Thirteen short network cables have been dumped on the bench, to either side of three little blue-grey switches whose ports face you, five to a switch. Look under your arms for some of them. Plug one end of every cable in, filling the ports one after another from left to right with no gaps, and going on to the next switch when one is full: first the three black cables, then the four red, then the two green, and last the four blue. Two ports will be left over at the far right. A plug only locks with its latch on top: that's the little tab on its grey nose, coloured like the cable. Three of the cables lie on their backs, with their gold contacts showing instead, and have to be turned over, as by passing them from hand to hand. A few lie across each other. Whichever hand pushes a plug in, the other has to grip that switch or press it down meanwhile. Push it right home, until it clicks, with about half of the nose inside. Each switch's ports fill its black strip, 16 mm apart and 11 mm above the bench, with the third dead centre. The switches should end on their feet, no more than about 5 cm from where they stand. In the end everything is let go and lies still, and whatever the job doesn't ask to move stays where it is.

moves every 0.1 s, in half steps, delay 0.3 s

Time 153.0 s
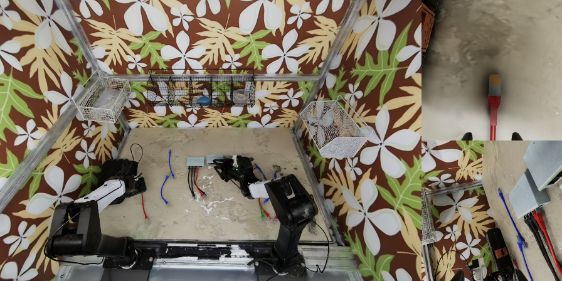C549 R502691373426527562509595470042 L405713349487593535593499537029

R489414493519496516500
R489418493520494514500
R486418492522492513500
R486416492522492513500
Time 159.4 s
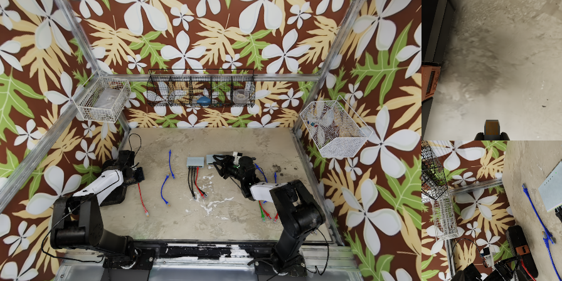C549 R501680371425516565499597475042 L403702361488591541594498533011

L608450482486504445490
L610478485485504444490
L586502484484502454490
L586508493485502455490
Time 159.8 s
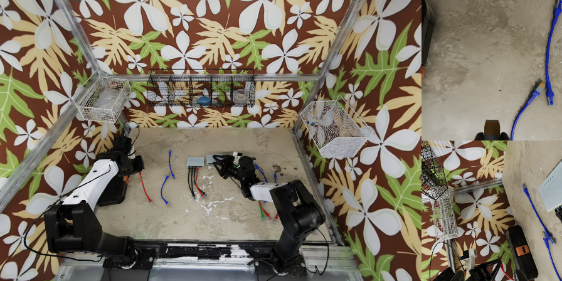C549 R501680371425516565499597475042 L413684363503591541594483530011

L591500504490502452490
L579496507494500459490
L584492515498500457490
L590488518500500453490
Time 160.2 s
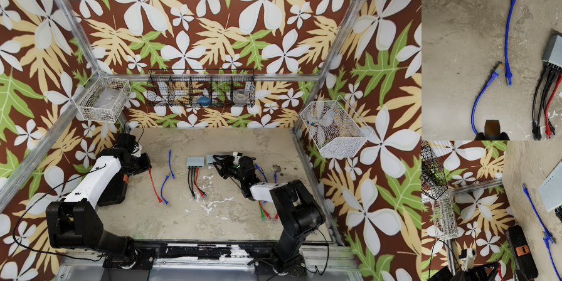C549 R501680371425516565499597475042 L425683362524590536589464529011

L579492516500502458490
L584496515498502454490
L590500514497502453490
L578504509494502459490
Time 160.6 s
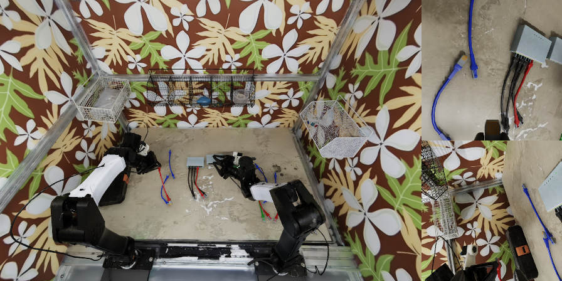C549 R501680371425516565499597475042 L437682365541584535581448528011

L585500510495504456490
L588496515496504451490
L576498510498504457490
L583498511497504455490
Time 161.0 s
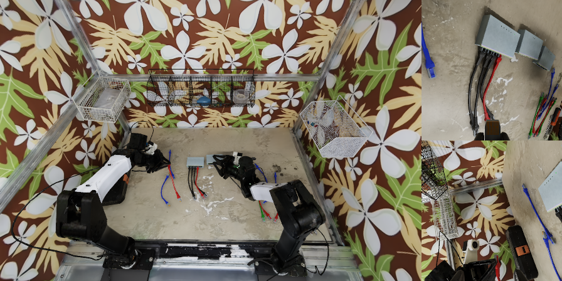C549 R501680371425516565499597475042 L448682368557575534570434528011

L590492514499504452490
L577490512499504459490
L583490513498506454490
L585486517499504452490
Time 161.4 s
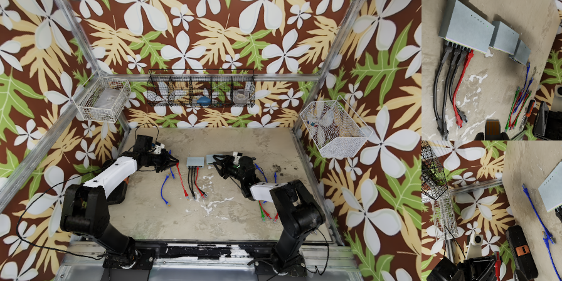C549 R501680371425516565499597475042 L458682370570563533557422528011

L574488511500504458490
L581486510498506454490
L580478513502506452490
L573478512502506457490
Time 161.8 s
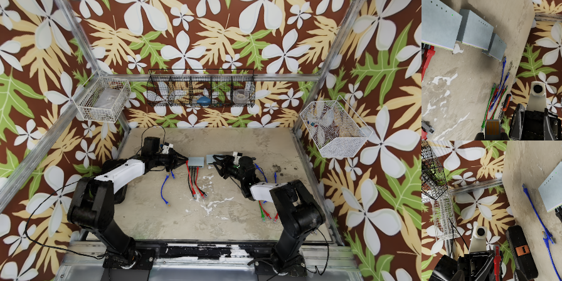C549 R501680371425516565499597475042 L468682373580550532543414527011

L565480508502506461490
L554476505502504464490
L549476503504504467490
L543482498501504471490
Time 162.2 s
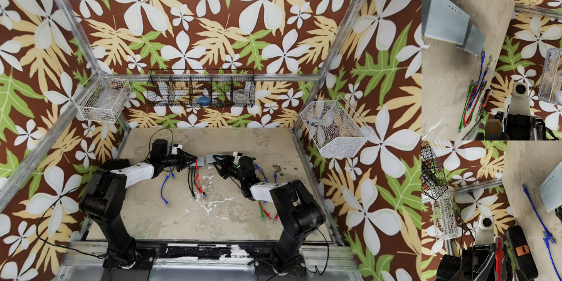C549 R501680371425516565499597475042 L481683376589533530525407528011

L535486496500504477490
L526488494500504481490
L521490492500504484490
L523494491501504486490
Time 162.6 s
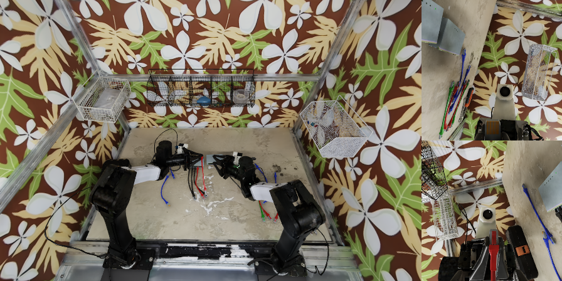C549 R501680371425516565499597475042 L488682378593521530512405527011

L525496492501504486490
L525496492499506487490
L522496494500504488490
L513492495501504490490
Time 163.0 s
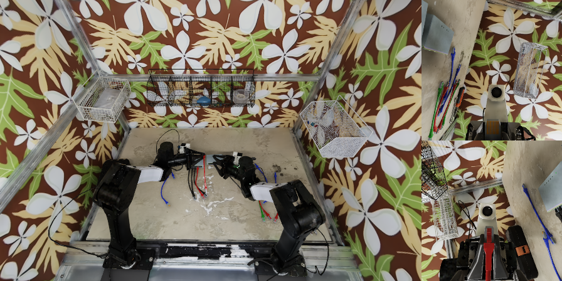C549 R501680371425516565499597475042 L490681379594514530506404527011

L510488494503502493490
L509488495503502493490
L509490495
L508492493
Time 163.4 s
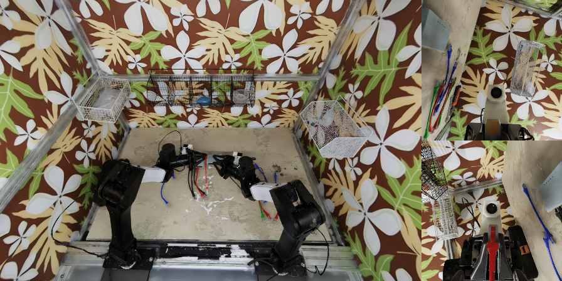C549 R501680371425516565499597475042 L492682378595511530503404528011

L508496493
L504500495
L501504497
L499506498
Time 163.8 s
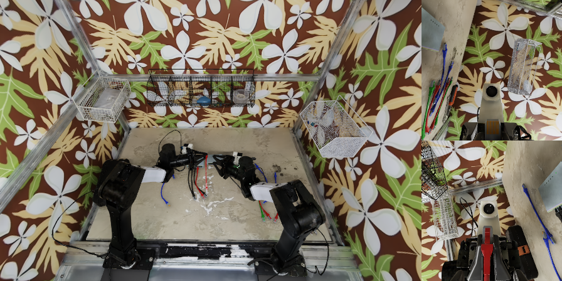C549 R501680371425516565499597475042 L493680378595509529501404527011

L499506498
L499506498
L499504498
L499504498
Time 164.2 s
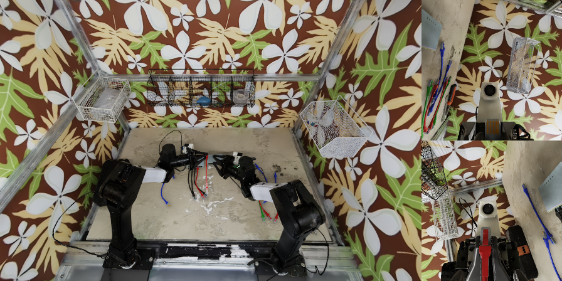C549 R501680371425516565499597475042 L493680378595508529500404526011

L499504498
L499504498
L499504498
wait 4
R493500500
R487500501
R478500502
R472500503497500499500
R470504504
R475514505495500499500
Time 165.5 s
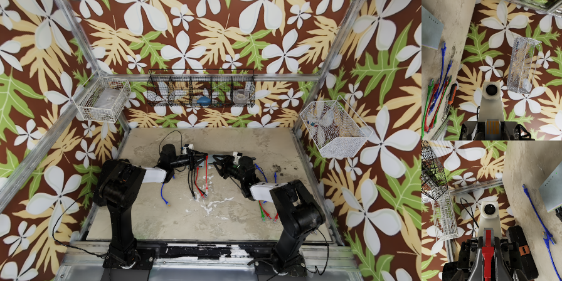C549 R501679371426516565499597475042 L493680378595508529500404527011

R480520505492500498500
R479526503490500499500
R477530504489500497500
R479532503489500497500
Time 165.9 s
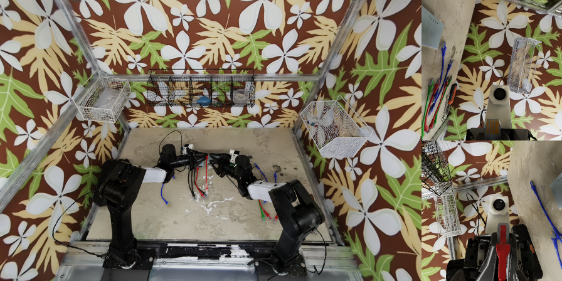C549 R497676372425514564499598478042 L493680378595508529500404527011

R486532504489502497500
R492532502490502499500
R495532503492502498500
R494532501492500498500
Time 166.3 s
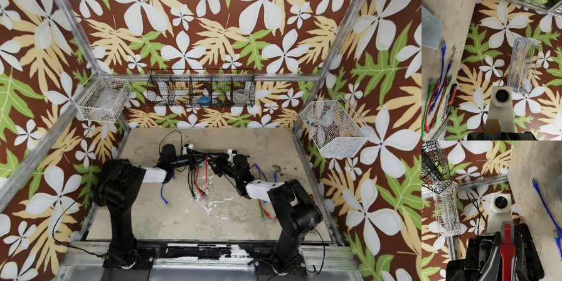C549 R494675372425514564499597478042 L493680378595508529500404527011

R494532501492500498500
R494524501493500500500
R496512500
hold
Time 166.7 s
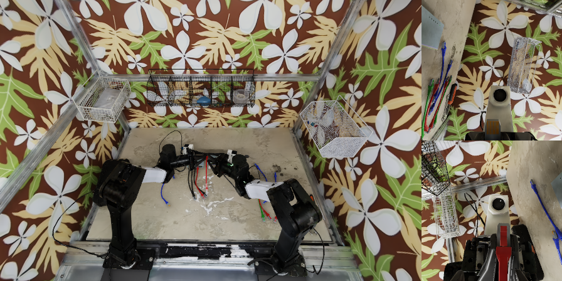C549 R494677372425516564499597476042 L493680378595508529500404527011

hold
hold
R500498500502500499460
R500498500502500499460
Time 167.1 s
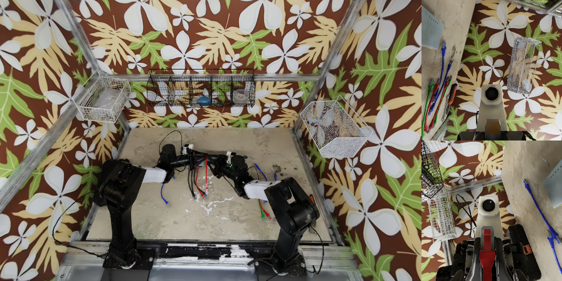C549 R494680372425517564500596473042 L493680378595508529500404527011

R500498500502500499480
hold
hold
hold
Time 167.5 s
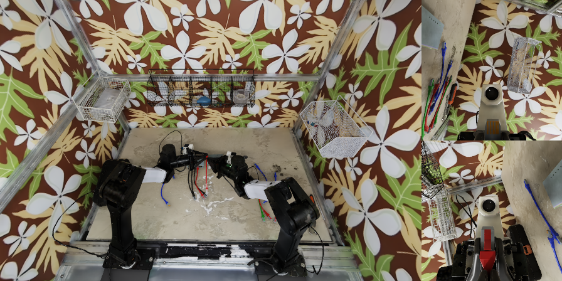C549 R494680372425517564499596473005 L493680378595508529500404527011

L500500500498500501515
L500500500498500501515
L500500500498500501513
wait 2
L500494500
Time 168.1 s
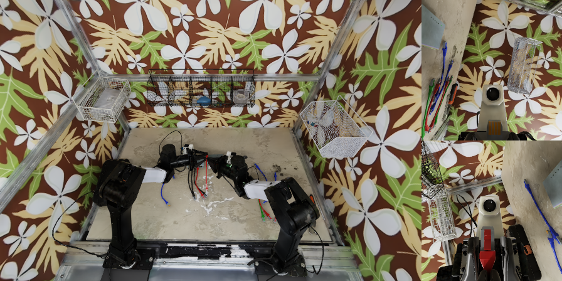C549 R494680372425517564500596473005 L493681378595509529501404527024

L494494501
L486494504
L470494504
L454494502
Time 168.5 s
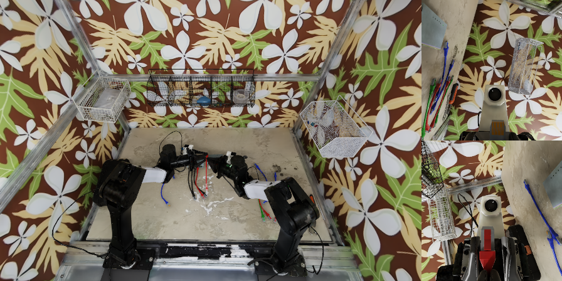C549 R494680372425517564500597474005 L493681378595509529501404528025

R499498498499498498496 L448498503509504504500
R499498498500498496496 L454496502517510506500
R494500494501498483496 L473494502529518510500
R492498491504498472496 L489496504539526514500
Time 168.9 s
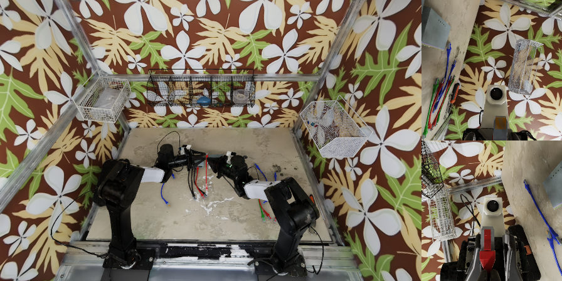C549 R494680372425518564500596474005 L489682378595510529501404529025

R490496483506498459496 L499500510545530517500
R490492480508498451496 L500510512547532521500
R493498481507498445496 L497528511544532523500
R498508480505498441496 L495534508542534524500
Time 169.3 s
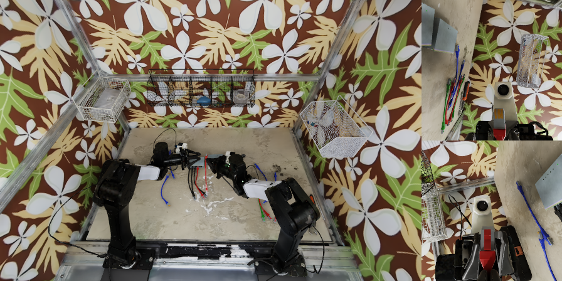C549 R493681372426523563506596473005 L484683379596512525507402521025

R502520480501500439496 L495536508542534524475
R506524478501500439496 L494536506542534524475
R507522477502500438496 L492536502541534522491
R509518476502500438496 L491538501539534523500
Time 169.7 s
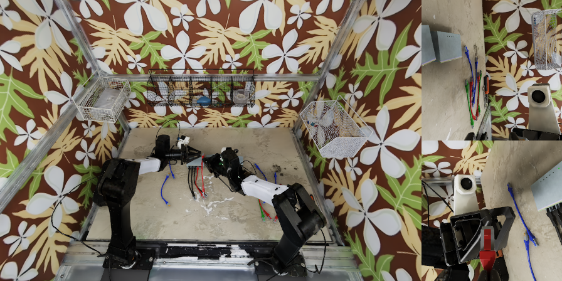C549 R488678369432537563532593480005 L484684383598518512519402492017

R510512478504500437496 L490540499538534524500
R511512479504502437496 L489540497537534522500
R514518480503502435496 L490540495537534522500
R515528482502502433496 L489542493538532524500
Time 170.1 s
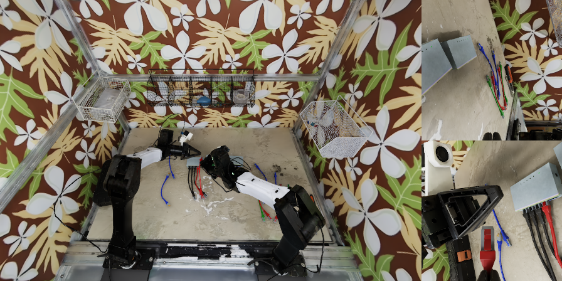C549 R486679366443553562557580483005 L484687387596527503526410466000

R516538481499502433496 L488542496537532527500
R518544480498504431496 L489542497537532527500
R521540480498504431496 L490540499539532526500
R519534481501504432496 L486542497537530527500
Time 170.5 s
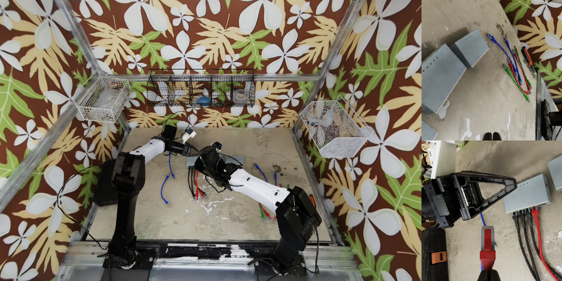C549 R483676364456563564576564489005 L484691389593537494527422443000

R522544487503504431496 L486542497537530527500
R526556489503504431496 L488540500537532527500
R531584498500504434496 L493538500537532527500
R533600504502504441496 L495538499534530526500
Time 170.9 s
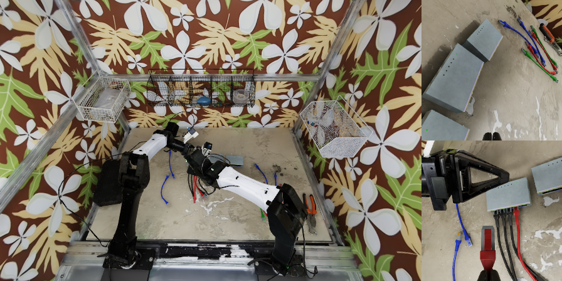C549 R481677361474571565591540492005 L482695391587548491526440424000

R533586508502504452496 L493534492525524522500
R529584513503504466496 L494534494519520519500
R525584515503504475496 L493536497517518518500
R521588515502506480496 L496536500516516516500
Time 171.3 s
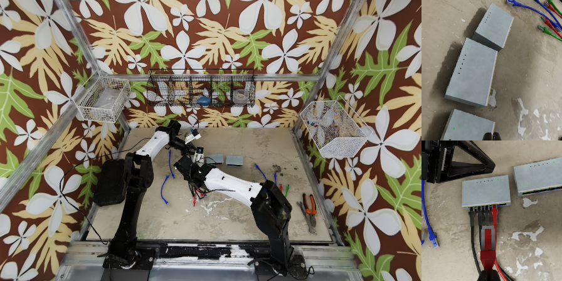C549 R481688361493575566599514494005 L481698393580559491519460410000

R523604519500506484496 L496544498510512513500
R522610522499506487496 L498550497506510510500
R522602522499506491496 L501550497504506507500
R522588529498506492496 L501550497501504506500
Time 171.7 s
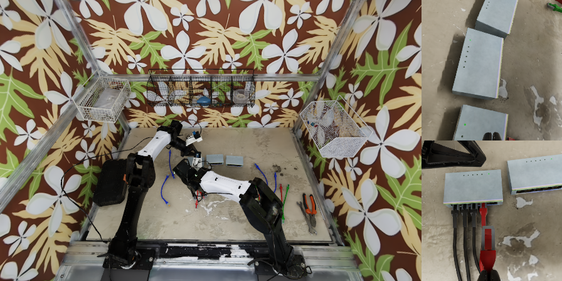C549 R481698363500574567600505495005 L480702394575565491514471405000

R521572532497506495496 L501548495
R520562530497504495496 L502538496
R516546523 L504532495
R511534522495502499496 L503526493
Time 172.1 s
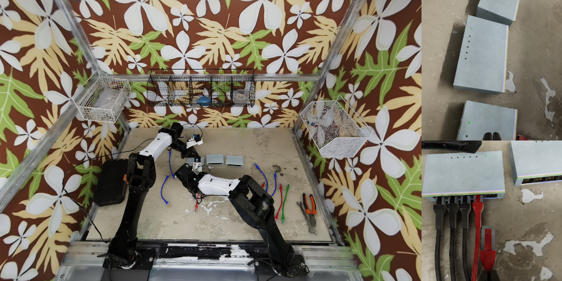C549 R482711366503575566600502494005 L480707394573567492512475404000

R509524523495502499496 L502524492
R508520521495502499496 L503524489494502501500
R512522516493502497496 L503522489494502501500
R513526511492502495496 L504522491494502501500
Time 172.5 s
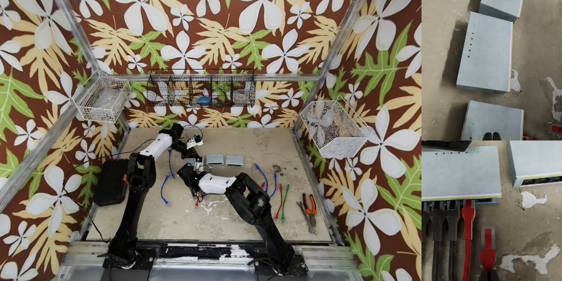C549 R483716369504575566600501494005 L480709395573568493512477403000

R513526506492500495496 L504520491494502501500
R514526503492500495496 L502514492
R514526501492500495496 L500502496
R512526500492500495496 L498496497
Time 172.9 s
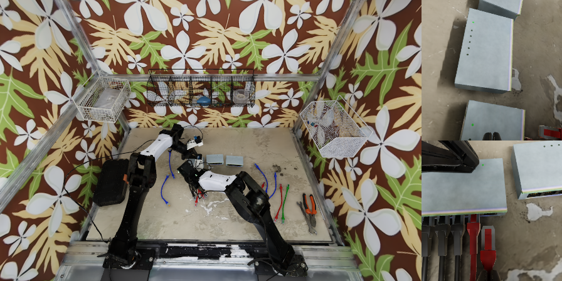C549 R482715372502575566600502494005 L480711394573568492511476404000

R511526503494498494496 L499494498
R511526503494498494496 L498494501
R511526503494498494496 L498494501
R509526504495498496496 L499494503
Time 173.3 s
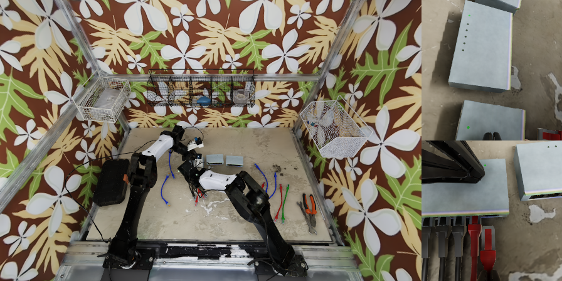C549 R482715373501576565600502496005 L480712394573568490511474404000

R509524507 L500494504
R509524507 L500494504
R510524505 L500494504
R510522505 L500494504
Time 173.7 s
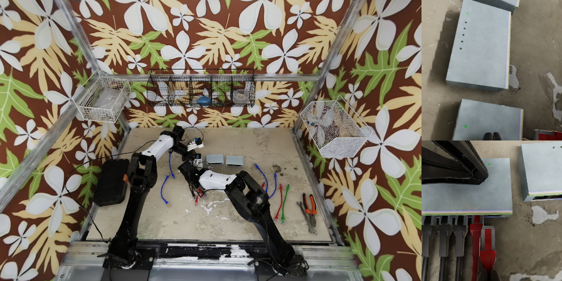C549 R482716373500576565600501498005 L480713393572568489511473404000

R511522507 L499496503
R511522507
R512520504
R510516501
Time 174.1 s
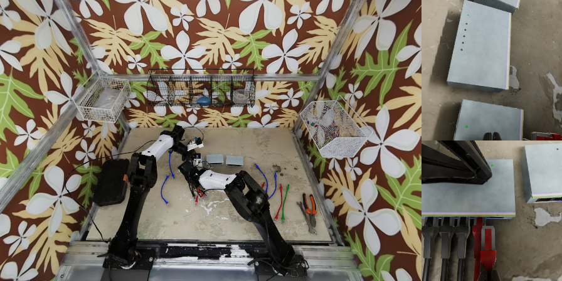C549 R481716374500576565600501499005 L480712393572568490511474404000

R507514500
R509514499
R507512500
R507510500
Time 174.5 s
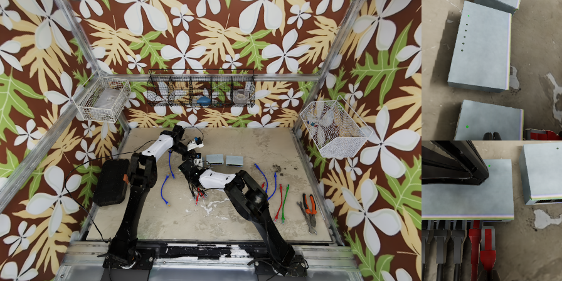C549 R482717374500576564600501499005 L480712393572568490511474404000

R506508499
R503504498
hold
hold
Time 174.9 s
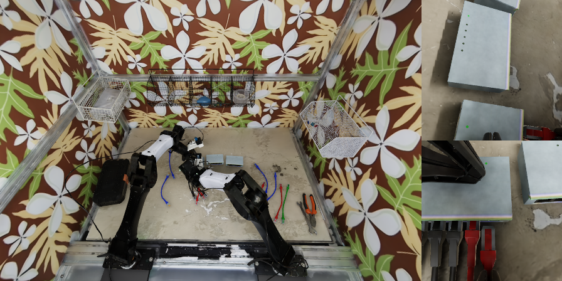C549 R482718375501577564600500498005 L480712393572568490511474404000

hold
hold
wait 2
R501500502
hold
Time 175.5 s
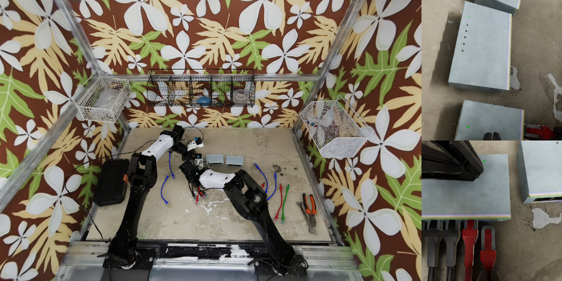C549 R483719375502577563600500498005 L480712393572568490511474404000

hold
R502500503
R503500505
R501500506
R500500504
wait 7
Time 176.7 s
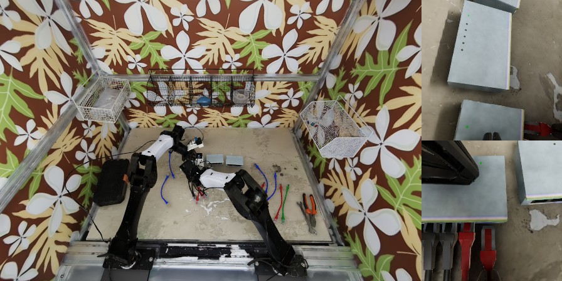C549 R483719375502577563600500497005 L480712393572568490511474404000

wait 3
L500508500
L501520502
R499498503 L497526499499498503500
L496528500499498505500
R499500503 L495528499496498509500
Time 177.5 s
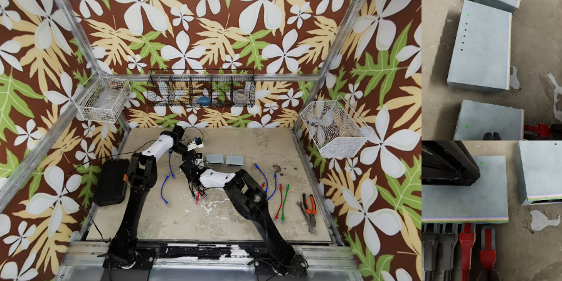C549 R483719375502577563600500498005 L480713393573568489511474404000

R500500504 L489532497496498512500
L489532497496498512500
L489532497496498512500
L489530497496498512500
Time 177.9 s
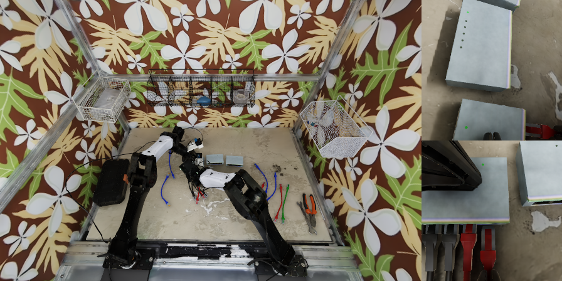C549 R483719375501577563600500498005 L480714393573567490511474404000

R499498503 L489532497496498512500
L489530497496498512500
R499500503 L491530496496498512500
L492530498495498510500
R501502502 L491530496493498509500
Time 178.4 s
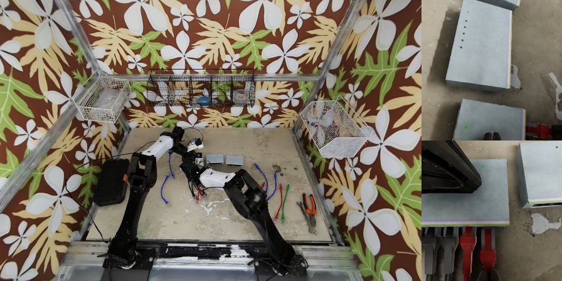C549 R483719376501577564600500498005 L480714393573567490511474404000

R502500503 L488538496493496511500
R503500505 L486546492491496512500
R504500507 L486546492493496511500
R503500510 L484546493493496511500
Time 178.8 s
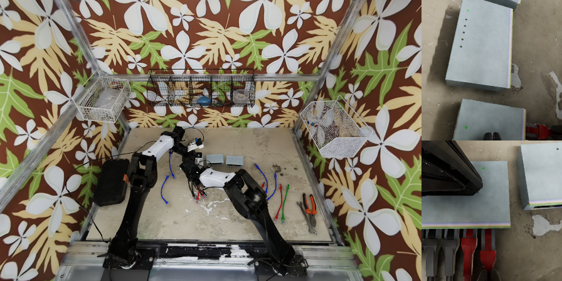C549 R483719376501577564600500498005 L480714393572569489511474404000

R503500510 L484546493493496511500
R504498511 L486546492493498511500
R505492516504502500496 L486546492493498511500
R505486520508504502496 L486546492493498511500
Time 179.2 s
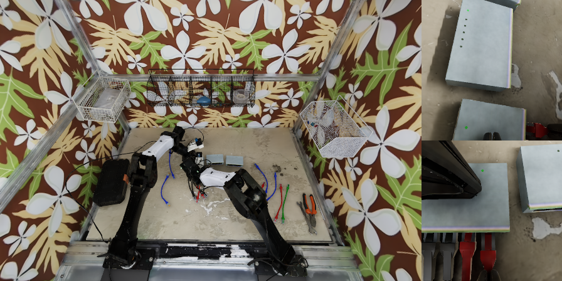C549 R483719377501577563600500498005 L480714393572569489511474404000

R505482525511504503496 L486546492493496511500
R506478529512506504496 L486546492493496511500
R505478527512506504496 L486546492493496511500
R504478526512506504496 L486546492493498511500
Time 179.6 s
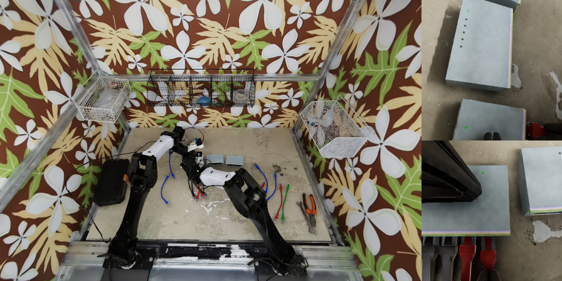C549 R483719378501578563600500498005 L480714393572569489511474404000

R504478526511506503496 L486546492493498511500
R504478523511506503496 L484546493493498511500
R503482517508504502496 L487540494493498509500
R500486512507504500496 L490534495493498509500
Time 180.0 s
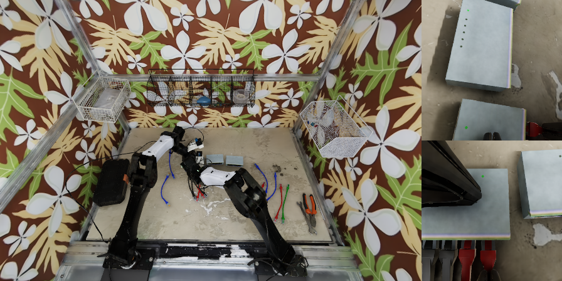C549 R483719379500577564600501498005 L480714393572569489511474404000

R498490508504502500496 L491528496495498508500
R495494503502500499496 L493524497496498505500
R496498500 L496520500498498504500
R496498500 L495520499
R496498500 L495520499
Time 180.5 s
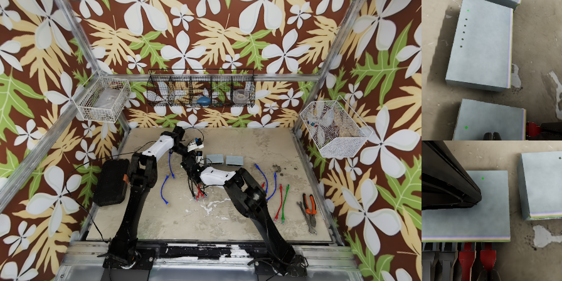C549 R483719379501577563600500498005 L480714393572569489511474404000

R496498500 L493520500
R496498500 L495520499
R497498502 L495520499
R498498504 L495520499
R499498503 L495520499
R499498503 L495520499
R499498503 L495520499
R499498503 L495520499
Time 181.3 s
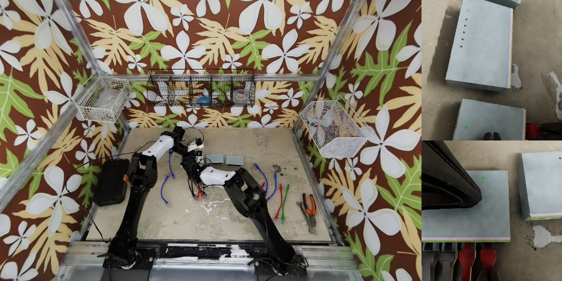C549 R483719379501577563600500498005 L480714393572569489511474404000

R499498503 L495520499
R498496504 L495520499
R498496504 L495520499
R497498499 L495520499
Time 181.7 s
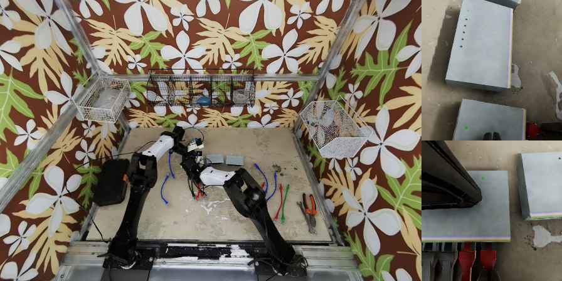C549 R483719379502577564600500498005 L480714393572569489511474404000

R498500497498500501496 L495520499
R499500498498500501514 L493512500499498503500
R501500497498500501508 L489506502
R501498497498500501505 L492482502502498496500
R504502491 L497458502505500492500
R506486487493498497500 L500438500507500489500
R507468484492498495500 L501418502510500485500
R509446476491498496500 L502416503510502485500
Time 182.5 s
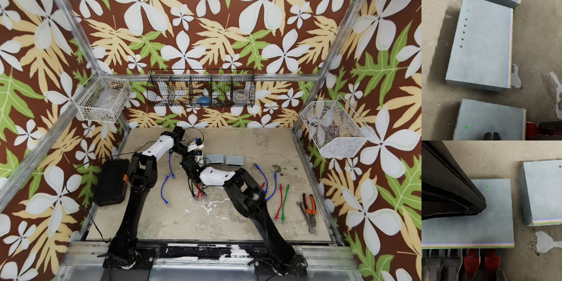C549 R482718380501575566600501498013 L480714393572569489511474404000

R513428467491500496500 L503416505510502485500
R539436456492504498500 L506416506511502484500
R559444451495508499500 L512416509515502482500
R582464446495512499512 L518416510516504481500
